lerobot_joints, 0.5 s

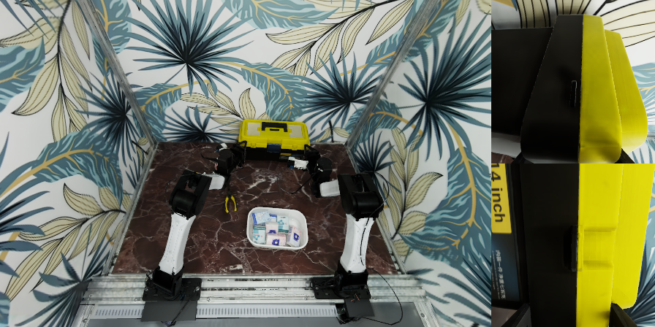R joints 3 125 61 61 -5 -90, 574 -258 130, 99 15 -7, 7 1 100, 57. L joints -22 137 85 48 8 -89, 596 44 130, 87 -49 -7, 6 -3 100, 57. Camera -109 59 880, 63 -2 -78, -1 -100 2
{"right_j1.pos": 2.7, "right_j2.pos": 124.6, "right_j3.pos": 61.0, "right_j4.pos": 61.0, "right_j5.pos": -5.3, "right_j6.pos": -89.9, "right_grip.pos": 64, "left_j1.pos": -21.7, "left_j2.pos": 136.5, "left_j3.pos": 84.6, "left_j4.pos": 48.5, "left_j5.pos": 7.9, "left_j6.pos": -89.2, "left_grip.pos": 64}

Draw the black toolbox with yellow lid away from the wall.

{"right_j1.pos": 2.0, "right_j2.pos": 120.2, "right_j3.pos": 53.9, "right_j4.pos": 66.2, "right_j5.pos": -9.1, "right_j6.pos": -90.2, "right_grip.pos": 50, "left_j1.pos": -23.9, "left_j2.pos": 131.0, "left_j3.pos": 74.8, "left_j4.pos": 55.9, "left_j5.pos": 2.3, "left_j6.pos": -89.7, "left_grip.pos": 50}
